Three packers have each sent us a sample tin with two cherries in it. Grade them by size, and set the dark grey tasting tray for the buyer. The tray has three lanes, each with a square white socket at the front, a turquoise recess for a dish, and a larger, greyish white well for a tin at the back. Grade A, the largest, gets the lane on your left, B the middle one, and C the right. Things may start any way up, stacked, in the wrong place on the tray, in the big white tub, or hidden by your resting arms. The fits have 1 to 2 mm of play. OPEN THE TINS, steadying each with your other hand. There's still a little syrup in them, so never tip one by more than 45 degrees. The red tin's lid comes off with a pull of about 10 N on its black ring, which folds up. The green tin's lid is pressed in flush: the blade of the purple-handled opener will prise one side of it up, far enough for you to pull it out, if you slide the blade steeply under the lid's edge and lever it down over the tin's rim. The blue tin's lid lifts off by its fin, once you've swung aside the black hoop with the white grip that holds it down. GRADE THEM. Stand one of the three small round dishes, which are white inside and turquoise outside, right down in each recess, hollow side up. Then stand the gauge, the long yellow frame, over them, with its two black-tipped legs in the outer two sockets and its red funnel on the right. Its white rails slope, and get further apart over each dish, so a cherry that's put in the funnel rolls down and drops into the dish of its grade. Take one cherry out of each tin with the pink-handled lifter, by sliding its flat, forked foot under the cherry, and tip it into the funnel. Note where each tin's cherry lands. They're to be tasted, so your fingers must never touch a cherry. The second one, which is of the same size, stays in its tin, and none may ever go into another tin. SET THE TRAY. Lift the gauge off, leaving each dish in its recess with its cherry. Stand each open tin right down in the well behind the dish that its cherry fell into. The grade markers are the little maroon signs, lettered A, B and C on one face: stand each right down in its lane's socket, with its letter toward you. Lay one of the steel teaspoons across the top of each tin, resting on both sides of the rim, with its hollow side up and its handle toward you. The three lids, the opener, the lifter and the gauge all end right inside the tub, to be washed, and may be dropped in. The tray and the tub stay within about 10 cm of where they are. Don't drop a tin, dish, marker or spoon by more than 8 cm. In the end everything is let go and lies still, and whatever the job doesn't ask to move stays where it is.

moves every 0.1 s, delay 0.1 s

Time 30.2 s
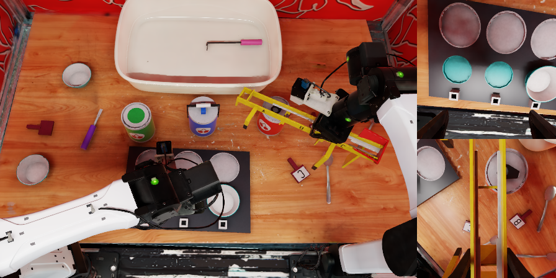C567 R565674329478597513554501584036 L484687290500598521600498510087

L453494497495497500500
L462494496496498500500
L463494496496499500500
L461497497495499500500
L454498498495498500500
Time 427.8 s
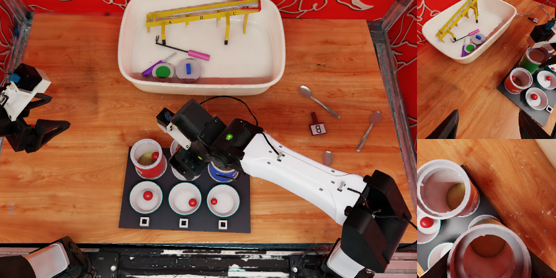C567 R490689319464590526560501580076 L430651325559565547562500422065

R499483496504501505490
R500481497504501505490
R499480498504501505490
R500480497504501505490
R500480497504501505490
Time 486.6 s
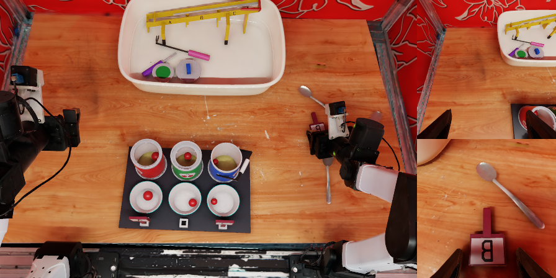C567 R583713346485566574598501519061 L428651326502565576600500498081

R500503502
R500502500
R499503500
R500503500
R500502500
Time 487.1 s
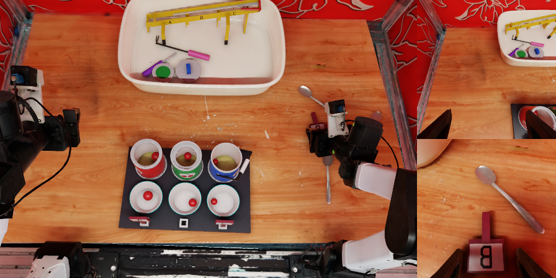C567 R583713347485565574598500519061 L428651326502565576600500498081

R500502499
R500502499
R500502499
R500502499
R500502498
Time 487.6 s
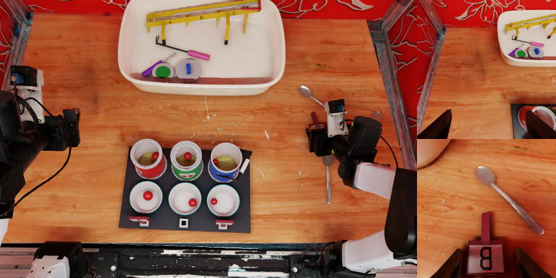C567 R583713347486565575598500518061 L428651326502565576600500498081

R499502498
R499502498
R500502498499500500460
R499502498499500500460
R499502498499500500460
R499502498499500500460
R500502498499500500460
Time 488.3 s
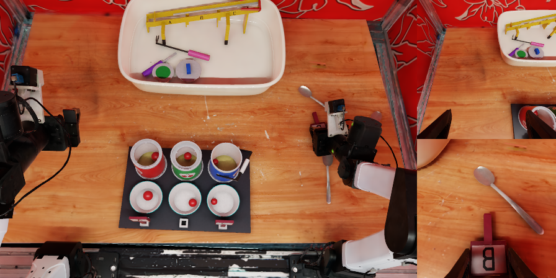C567 R583713347487565575598500518041 L428650326502565576600500498081

R499502498499500500460
R499502498
R499502498
R500502498
R500502498
R500502498
R500502498
R500502498
R500502498
R500502498
R499502498
R500502498
R500502498
R500502498
R499488498
R499474497
R490454491
R482435492503499499490
R479432496507494493490
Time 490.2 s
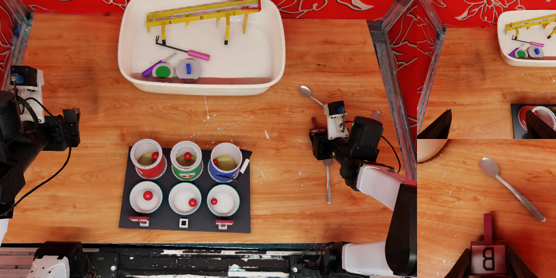C567 R580709342486570570598502518041 L428650326502565576600500498081

R483443497507490488490
R486460494505487483490
R487467493505484480490
R485463495508482479490
R485457498511482479490
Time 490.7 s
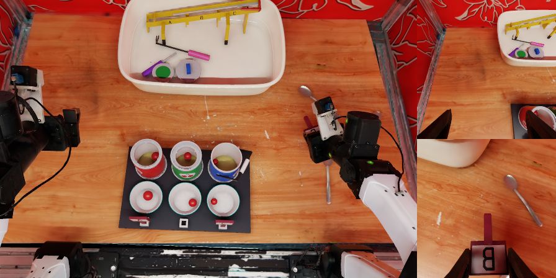C567 R571696336484573566593489534041 L428650326502565576600500498081

R483455499512481479490
R482456498512481479490
R481459497512481479490
R481460496512482479490
R481461495512482479490
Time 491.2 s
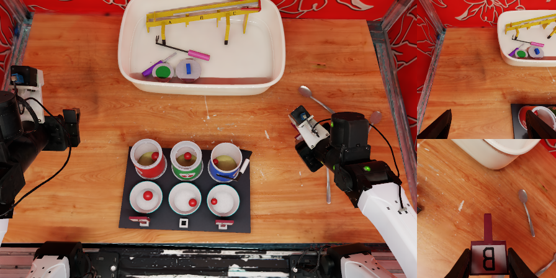C567 R563690330484575564577469556041 L428650326502565576600500498081

R481461496512483480490
R480462496512483481490
R479463495512483481490
R478464494512483482490
R478465494512484483490
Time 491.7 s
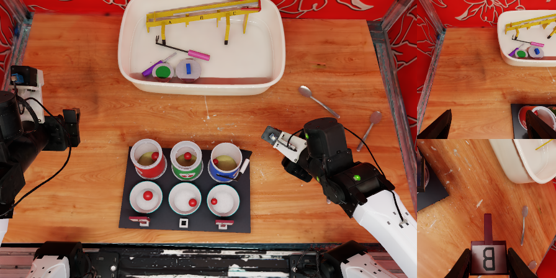C567 R552685322487579561544450574041 L428650326502565576600500498081

R478465494512484483490
R477466494512484484490
R476468494512484484490
R475472494511485484490
R475475493510485484490
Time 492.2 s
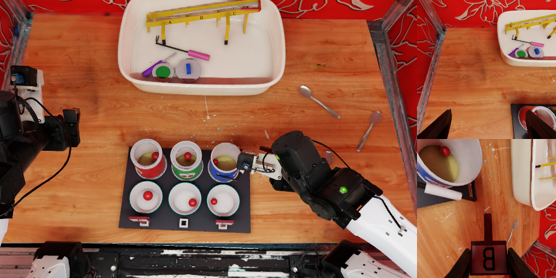C567 R542680314490579561509440580041 L428650326502565576600500498081

R474475493510485484490
R474475493510485485490
R473476493509485485490
R473478492509485486490
R472479491509485486490
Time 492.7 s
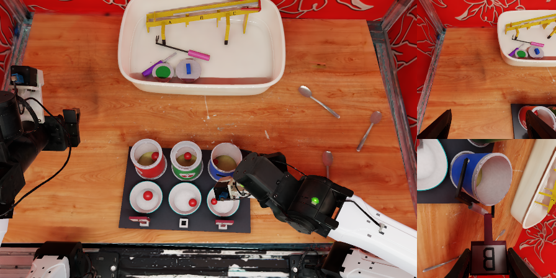C567 R532679306495579561473441576041 L428650326502565576600500498081

R472480491508484486490
R472481491508484486490
R471482491508484486490
R471484490507483486490
R471486489507483486490
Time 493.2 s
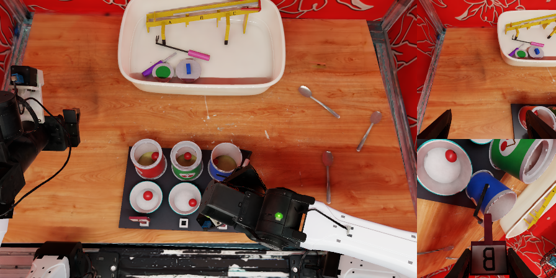C567 R522678299500578562442449563041 L428650326502565576600500498081

R471487489507483486490
R471489489506483486490
R470491490506483486490
R471492490506482485490
R471494489506482485490
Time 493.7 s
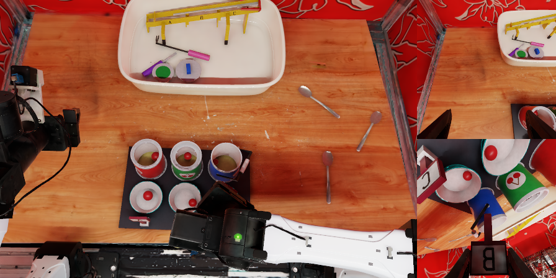C567 R511679292503577564418465545041 L428650326502565576600500498081

R472496489505481485490
R472497489505481485490
R473498490505481484490
R473499490505481484490
R472503490505482486490
